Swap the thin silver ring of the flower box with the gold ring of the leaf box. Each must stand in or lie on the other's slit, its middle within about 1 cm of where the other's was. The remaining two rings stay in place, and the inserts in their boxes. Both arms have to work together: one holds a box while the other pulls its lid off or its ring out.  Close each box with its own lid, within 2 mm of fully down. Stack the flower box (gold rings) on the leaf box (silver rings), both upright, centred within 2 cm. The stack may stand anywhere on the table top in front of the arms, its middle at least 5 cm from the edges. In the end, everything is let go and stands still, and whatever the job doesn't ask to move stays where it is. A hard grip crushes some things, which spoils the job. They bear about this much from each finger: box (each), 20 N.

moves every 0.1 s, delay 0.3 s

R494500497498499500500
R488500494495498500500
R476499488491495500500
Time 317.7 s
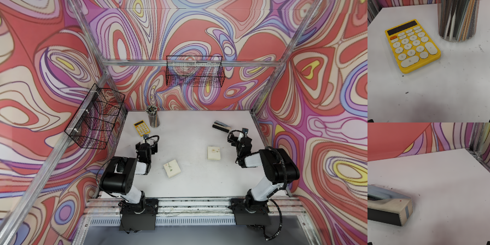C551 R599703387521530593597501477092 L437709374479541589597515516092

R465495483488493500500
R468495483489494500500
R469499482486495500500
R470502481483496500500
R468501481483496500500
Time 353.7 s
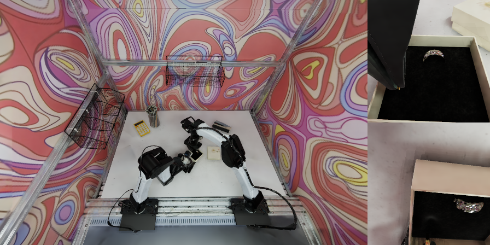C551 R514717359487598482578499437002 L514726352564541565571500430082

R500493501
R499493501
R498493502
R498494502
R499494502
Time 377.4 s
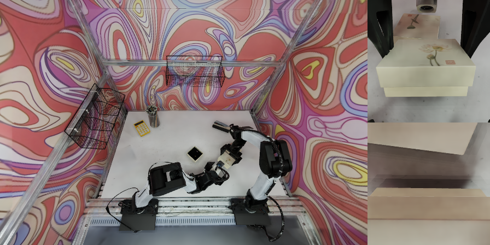C551 R572716343472592473568500427087 L560715331568539562567500426091

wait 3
L501502503499499499500
L502504506498499498500
L506506509
L509507510
L509505508
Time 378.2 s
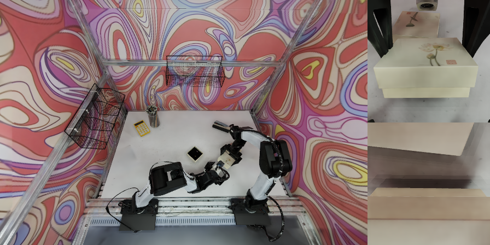C551 R572716343472592474567499426087 L560716332568540561567501426091

L509503506
L507502505
L507503505
L504504504
L503505504
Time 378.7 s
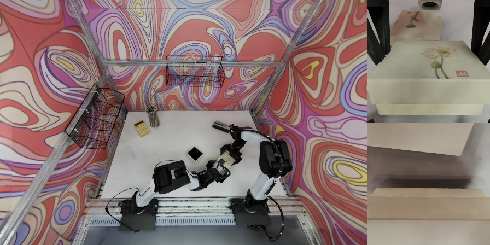C551 R572716343472592474567499426087 L564719336568540562567500426091

L504505504
L504505504
L503504503
L500504501
L499503500
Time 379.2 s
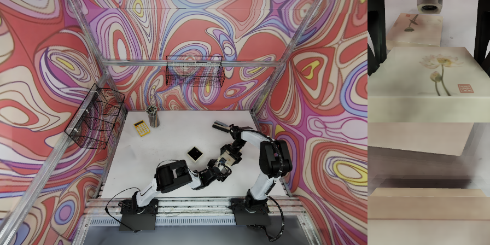C551 R572716343472592474567499426087 L566719338569539562567499426091

L499503499
L499503499
L499503499
L499503499
L499503500
L499502500
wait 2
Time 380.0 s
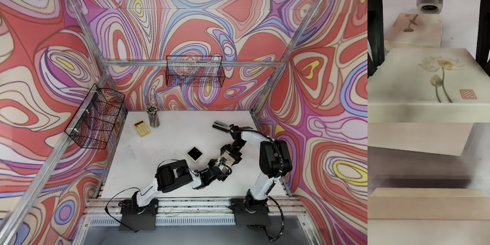C551 R572716343472592474567499426087 L567720338568539561567499426091

hold
L500500500500500500495
L500500500500500500495
L500500500500500500495
L500500500500500500495
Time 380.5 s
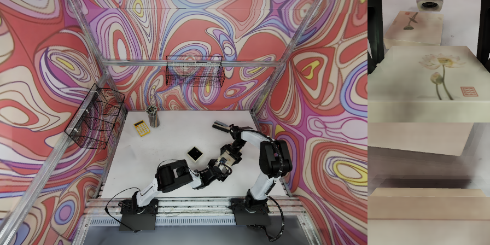C551 R572716343472592474567499426087 L567720338568540561567499426090

L500500500500500500495
L500500500500500500495
hold
hold
hold
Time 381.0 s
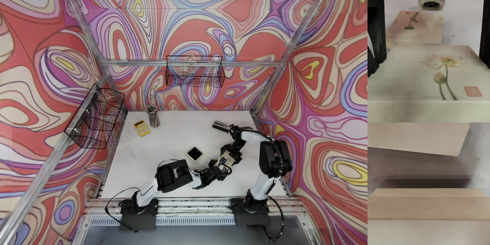C551 R572716343472592473567499426087 L566720338568540561567499426082

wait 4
R502495501
R503491502
R504484504
R506477506
R505472510501499499500
R503471513502498499500
R490482520505495496500 L500504499
R479492525507492494500 L500507499
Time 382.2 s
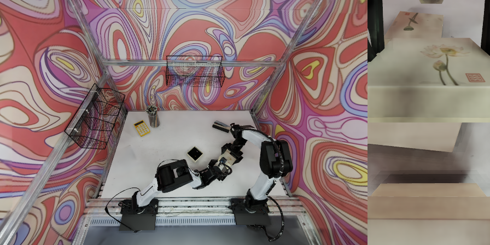C551 R573713344473592473567498426086 L567720338568540561567499426082

R478501520505493494500 L500507499500500501500
R475508523505493492500 L500508499500500501500
R476512529506495491500 L501510499500500502500
R475512534509495490500 L501514499500500503500
R471512537510494490500 L500513499500500503500
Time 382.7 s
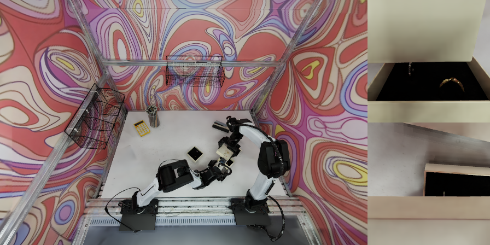C551 R568706351478595480573502432086 L566722338568541561567499426082

R471512538511494490500 L498512499500500504500
R473513538510494490500 L496511498499501504500
R475520536510495490500 L496511498499501504510
R478525532509496491500 L497510497499501504510
R484525526507497492500 L497510498499501503507
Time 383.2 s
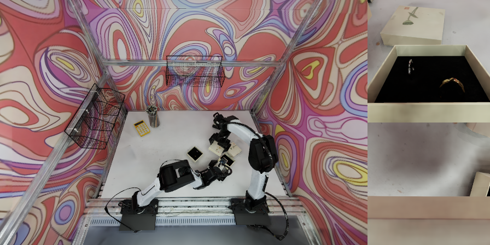C551 R556708362489599488580501440086 L567723339568540562568499426082

R491527519506499495500 L498505498
R496526515505500497500
R498526512504501498500
R499527508
R499526506
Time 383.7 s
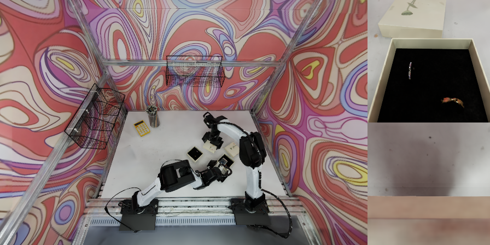C551 R549714369498600495583499445086 L567726338567543561567500426091

R499525505
R499523505
R499523505
R499523504
R499522503
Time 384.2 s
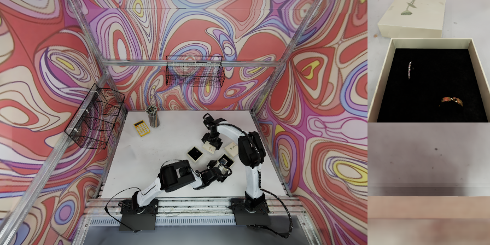C551 R549719371498600498583501444086 L567726338567543561567500426091

R499519503
R500516503
R500514502
R500514502
R500514501
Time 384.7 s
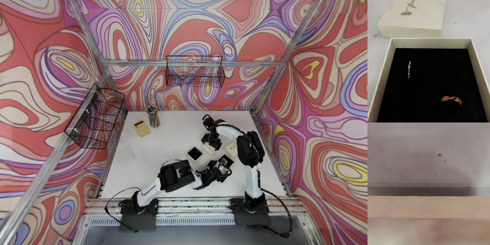C551 R549722371497600498583501444086 L566726338567542561567500426091

R500514501
R500512501
R500508501
R500503501
hold
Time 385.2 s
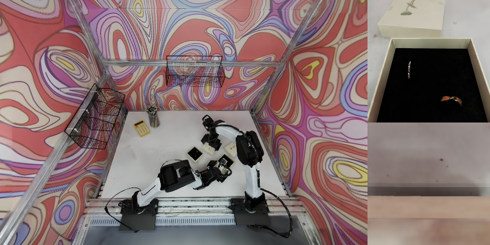C551 R549724372499600498583500444086 L566726338567542561567500426091

hold
hold
hold
R500500499499499500506 L499499499
R500499499499500500506 L499499498
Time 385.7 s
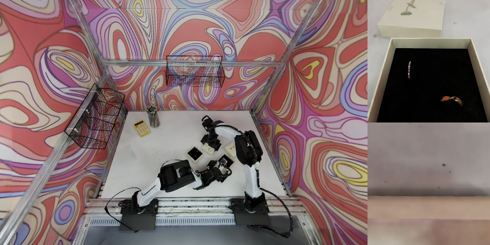C551 R549726372499600498583500444086 L566726338567542561567500426091

R500498499 L499499498
R500496499 L500499498
R500491500
R499487500 L499498500
R499480501 L499499500500499500495
R498474503 L500499500500499500495
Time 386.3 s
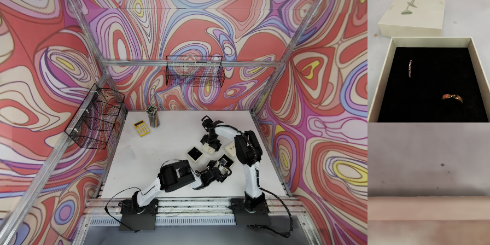C551 R549726372500600497583499444091 L566726338567543561567500426091

R498468503 L500499500500499500495
R498464502 L500499500500499500495
R499458501 L500499500500499500495
R499453500 L500499500501500500495
R506453494502501501495
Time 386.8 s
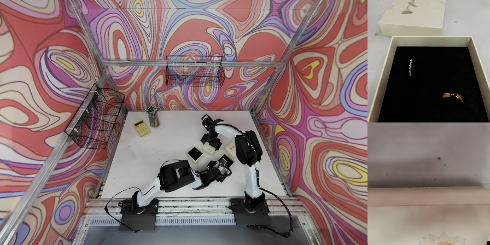C551 R549722372501600496583497444091 L566726338567543561567500426085

R512454486503503501495
R522465476503506501495 L500500501
R529478469503509501495 L500501501
R527488473503509501495 L500502501
R527493479504511502495
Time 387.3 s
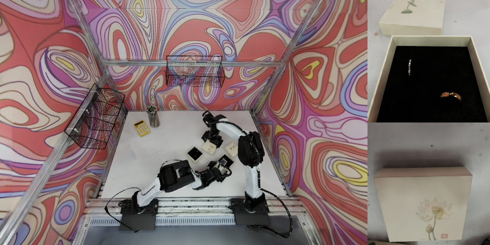C551 R550712370501600495582497444086 L566726338567543561567500426082

R524494484506510502495
R524493484506510502495 L500502501
R515490493507507502495 L500502501
R512490496507506503495 L500502501
R511491497507506502495
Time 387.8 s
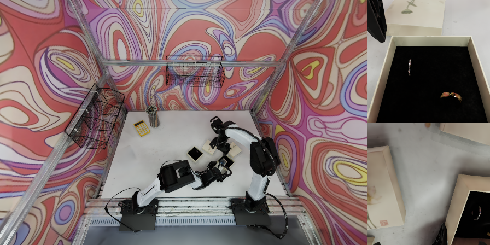C551 R561712355502600492576493435078 L566726338567543561567500426082

R513492493505506502495
R511491495505505502495
R509491498506504502495
R508491498505504502495
R508491499505504502495
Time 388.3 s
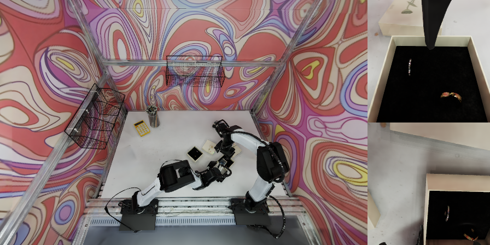C551 R566713350501600494572495430069 L566726338567543561567501426082

R508491499505504502495
R508492498505504501495
R506491499504503501495
R504491502504502501495
R502490504504502502495
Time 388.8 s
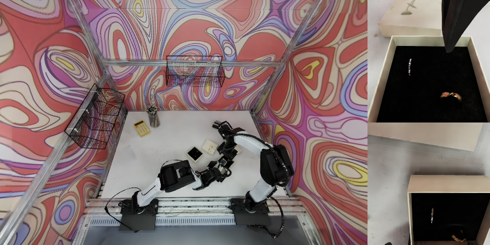C551 R569713347501600495569496428060 L566726338567542561567501426082

R502491504504502502495
R502491504504501501495
R502491504504501501495
R501491503504501501495
R501494502503501501495
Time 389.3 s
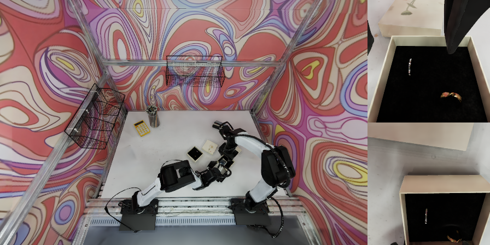C551 R570713347501600495568496427051 L566726338567542561567501426082

R501498501501501500495
R501501500500500500495
hold
hold
hold
